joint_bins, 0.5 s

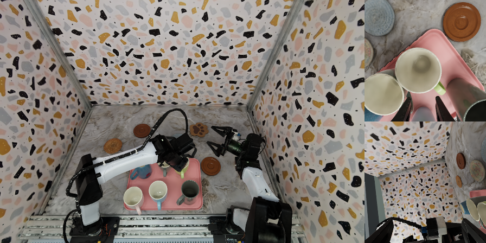R joints -11 67 32 28 -65 100, 317 -213 252, 59 81 -4, -23 12 -97, 91. L joints -61 109 99 -62 -8 -22, 230 -60 157, 28 -20 -94, -62 -79 -1, 32. Camera -137 -56 886, 65 -2 -76, -1 -100 2

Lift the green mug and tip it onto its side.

128 128 128 128 128 128 254 123 139 134 137 126 125 89
